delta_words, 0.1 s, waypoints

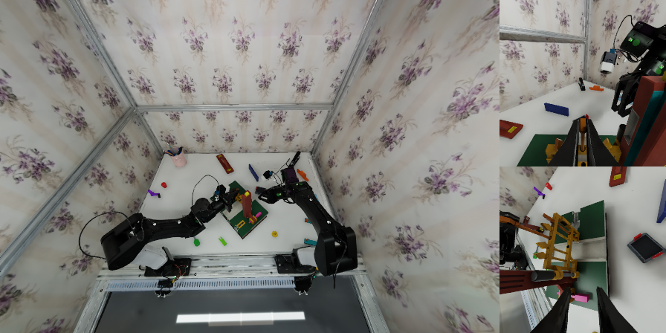R 65 715 408, -70 68 22, 63 46 62, 30. L -65 666 410, 73 -2 68, 68 0 -73, 8. Camera 883, 0 76 65, 100 0 0

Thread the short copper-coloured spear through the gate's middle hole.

R right 0 tipaway 0 open 1 L down 14 tipnear 2 tipleft 2 close 8
